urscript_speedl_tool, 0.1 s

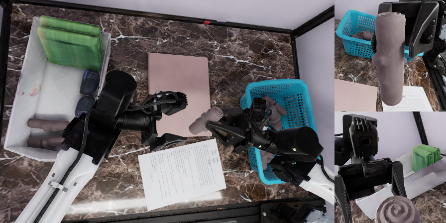R 210 441 47, -95 4 32, 31 40 86, 37. L 135 472 38, 97 25 -7, 2 -34 -94, 80. Camera 702, 22 97 14, 98 -22 0

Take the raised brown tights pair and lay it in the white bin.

speedl(in_tool([-0.003, 0.001, 0.000, 0.00, 0.00, 0.00]), a=5) # right
rq_move(255) # right
speedl(in_tool([0.000, 0.000, 0.000, 0.00, 0.00, 0.00]), a=5) # left
rq_move(42) # left
